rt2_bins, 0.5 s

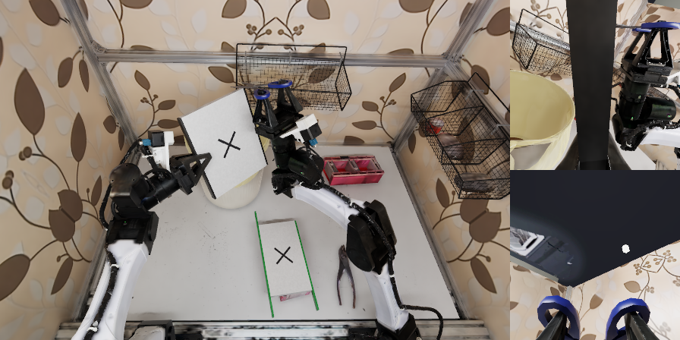R 411 18 552, 28 23 93, 62 -78 0, 53. L 346 177 411, 65 -76 5, -69 -56 47, 16. Camera -91 80 921, 61 -3 -79, -3 -100 2

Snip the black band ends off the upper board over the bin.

0 118 119 133 127 128 128 155 128 128 127 128 128 127 255
